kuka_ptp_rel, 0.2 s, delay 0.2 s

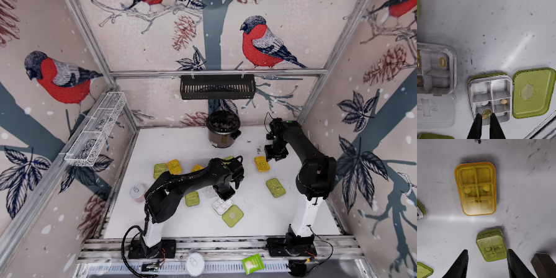R joints 4 115 104 -81 1 0, 379 -283 124, -2 -1 -100, 5 -100 0, 42. L joints -54 113 86 -60 7 2, 210 -22 65, -3 -11 -99, -83 -54 9, 8. Camera -118 50 887, 65 0 -76, -1 -100 -1

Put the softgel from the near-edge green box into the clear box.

R: GRIP(41.5)
L: PTP_REL {A1 0.97, A2 1.95, A3 0.74, A4 0.85, A5 -0.45, A6 1.26}
L: GRIP(2.1)
